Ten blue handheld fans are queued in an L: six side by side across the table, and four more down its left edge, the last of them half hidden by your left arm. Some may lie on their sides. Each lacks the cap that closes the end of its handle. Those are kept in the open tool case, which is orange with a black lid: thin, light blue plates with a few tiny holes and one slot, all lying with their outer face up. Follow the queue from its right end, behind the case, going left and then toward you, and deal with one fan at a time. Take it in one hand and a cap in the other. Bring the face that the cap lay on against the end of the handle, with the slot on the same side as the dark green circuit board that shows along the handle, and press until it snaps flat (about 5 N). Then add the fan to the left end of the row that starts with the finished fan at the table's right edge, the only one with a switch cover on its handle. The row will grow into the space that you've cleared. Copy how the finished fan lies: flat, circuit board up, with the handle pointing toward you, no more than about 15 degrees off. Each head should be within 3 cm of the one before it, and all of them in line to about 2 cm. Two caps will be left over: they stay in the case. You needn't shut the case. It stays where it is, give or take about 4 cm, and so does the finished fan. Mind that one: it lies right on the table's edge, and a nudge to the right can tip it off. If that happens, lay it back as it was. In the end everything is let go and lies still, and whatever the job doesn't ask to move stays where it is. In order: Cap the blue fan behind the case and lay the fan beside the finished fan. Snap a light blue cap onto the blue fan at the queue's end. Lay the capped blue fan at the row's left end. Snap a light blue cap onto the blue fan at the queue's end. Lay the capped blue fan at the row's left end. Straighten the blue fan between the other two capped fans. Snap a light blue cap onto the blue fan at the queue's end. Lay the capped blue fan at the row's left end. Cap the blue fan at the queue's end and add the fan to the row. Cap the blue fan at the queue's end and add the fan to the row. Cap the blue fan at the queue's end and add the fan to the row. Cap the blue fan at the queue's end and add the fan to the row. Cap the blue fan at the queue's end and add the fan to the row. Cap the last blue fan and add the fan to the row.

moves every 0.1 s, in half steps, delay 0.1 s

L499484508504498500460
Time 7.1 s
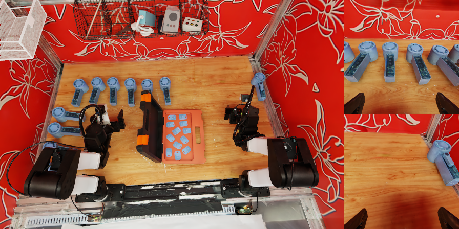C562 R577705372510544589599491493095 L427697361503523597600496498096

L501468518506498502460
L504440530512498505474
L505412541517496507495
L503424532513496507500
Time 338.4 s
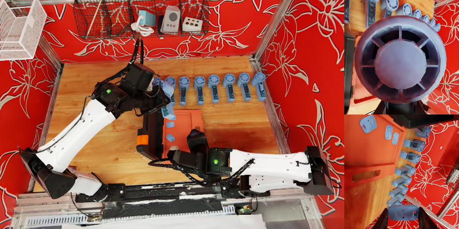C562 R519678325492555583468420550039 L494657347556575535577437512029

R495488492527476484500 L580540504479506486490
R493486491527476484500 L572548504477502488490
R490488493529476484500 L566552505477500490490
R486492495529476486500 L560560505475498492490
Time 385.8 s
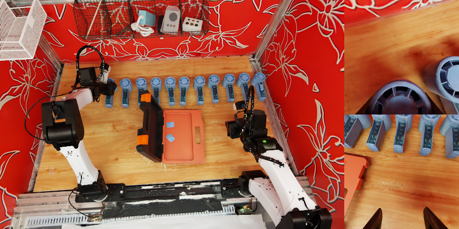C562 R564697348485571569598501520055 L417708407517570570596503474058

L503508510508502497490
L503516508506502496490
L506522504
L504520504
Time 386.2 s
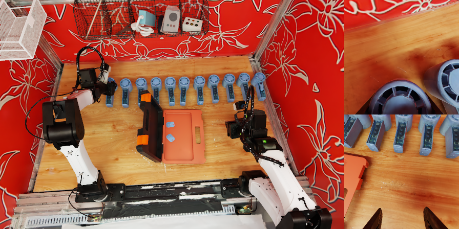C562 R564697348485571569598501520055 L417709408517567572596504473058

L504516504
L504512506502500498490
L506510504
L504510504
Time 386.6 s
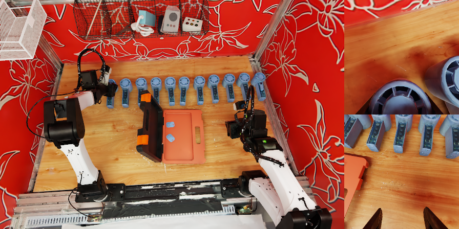C562 R564697348485570569598501520055 L417711408517567572596504473058

L500510504
L502510502
L502512502
L502512502
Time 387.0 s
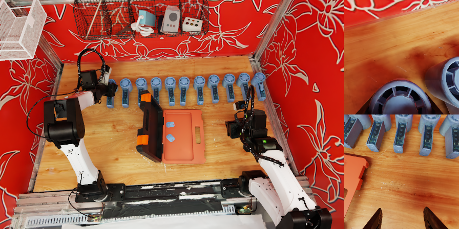C562 R564697348485570569598501520055 L417711408517567573596504473058

L502512500
L502510498
L502510498
L502510496
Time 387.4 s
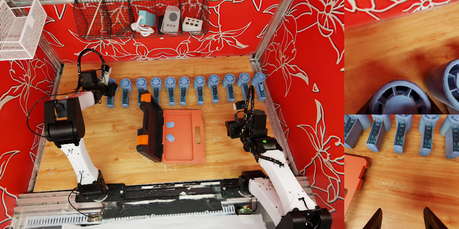C562 R564697348485570569598501520055 L417711409517566573596504474058

L502510496
L500508496
L500508496
L500506496
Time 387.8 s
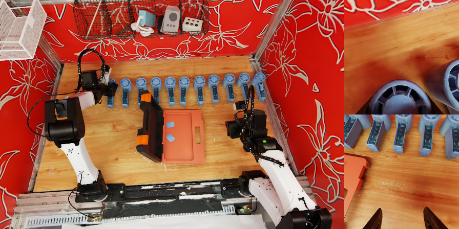C562 R564697348485570569598501520055 L417712409517566573596504474058

L500506494
L500506494
L500506496
L500506496
L500506496
L500506496
L500506496
L500506496
L502506496498502500514
L502506496498502500511
L502506496498500500509
L500484506
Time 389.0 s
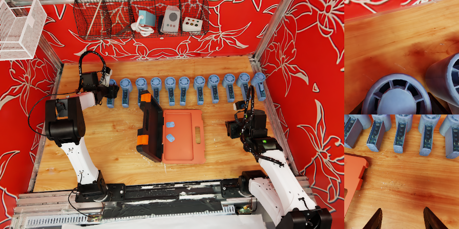C562 R564697348485570569598501520055 L418716407518568571596502473069

L495466514510500501500
L495468514510500503500
L497464508506500500500
L500460502502500500500
L500440500500500500500
L500420500500500500500
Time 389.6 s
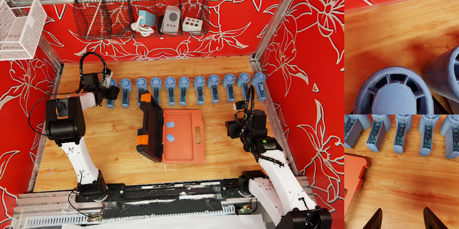C562 R564697348485570569598501520055 L418717406519570568596500473068

L501390490500496500500
L500374478498494500500
L500386452496490500500
L501408434494486500500
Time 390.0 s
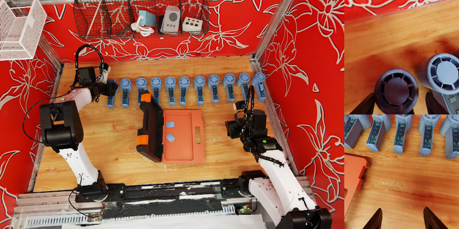C562 R564697348485570569598501520055 L418704404519571567596500473068

L502436422490486499500
L503462410486484499500
L501472408486484499500
L499474408488484499500
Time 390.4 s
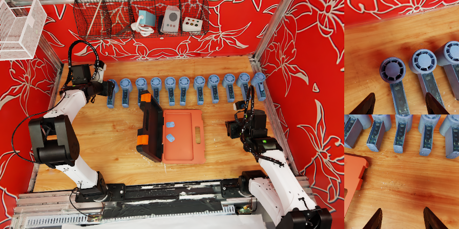C562 R564697348485570569598501520055 L419692393516573567597499478068

L499468410492484499500
L499468410496484502500
L499470410496484502500
L499474410498484502500
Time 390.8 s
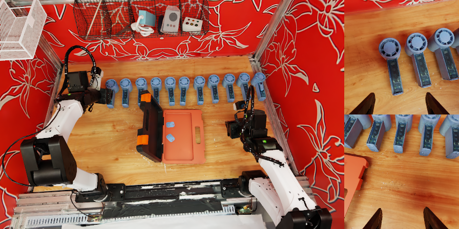C562 R564697348485570569598501520055 L420688379513575565599498483068

L497476409500484502500
L497480413500484502500
L497486438500486502500
L496488450502488502500
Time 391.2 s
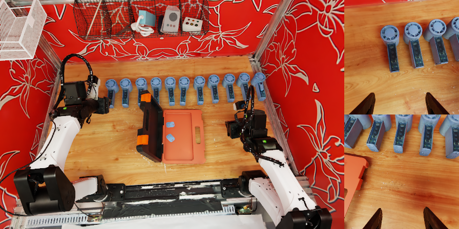C562 R564697348485570569598501520055 L421683365509574566599498488068

L495494456502488502500
L497494456502490502500
L497488462504490502500
L496488470504492502500
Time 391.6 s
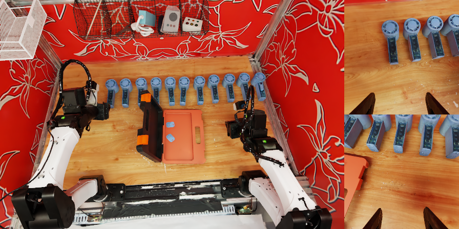C562 R564697348485570569598501520055 L421682358508573568600498490068

L494494473502492502500
L496496478502492502500
L495498482502492502500
L495496484502494500500
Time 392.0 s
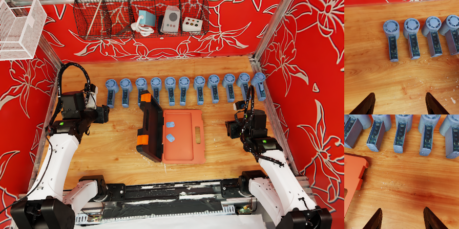C562 R564697348485570569598501520055 L422680354506572569600499492068

L495494484504494500500
L495492486504494502500
L497494488504494502500
L494496494
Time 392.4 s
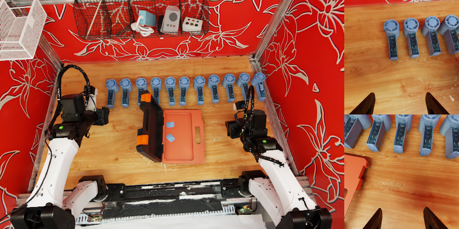C562 R564697348485570569598501520055 L422679352506571570600499492068

L494500496
L492500497
L492500497
L494500498
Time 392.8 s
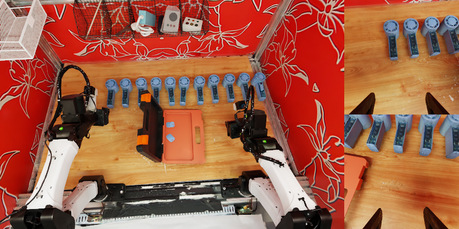C562 R564697348485570569598501520055 L422679352506571570600499493068

L494498498
L496496500
hold
hold
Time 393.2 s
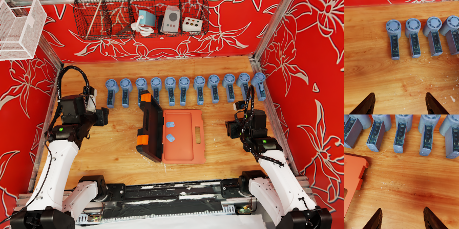C562 R564697348485570569598501520055 L421679352504571571600500495068

hold
hold
hold
hold
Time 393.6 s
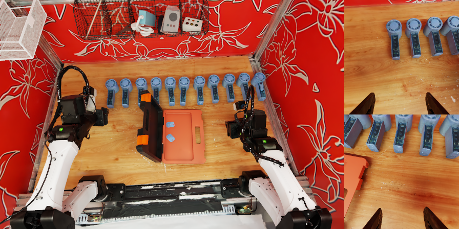C562 R564697348485570569598501520055 L421679352503571571600500495068

hold
hold
hold
hold
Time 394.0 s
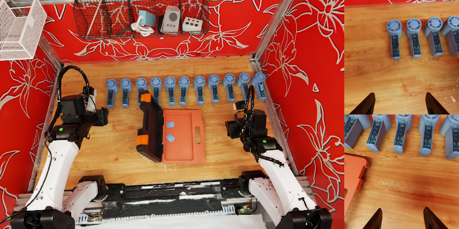C562 R564697348485570569598501520055 L421679352503571571600500495068

hold
hold
hold
hold
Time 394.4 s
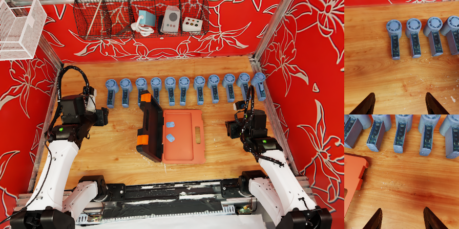C562 R564697348485570569598501520055 L421679352503571571600500495068

done
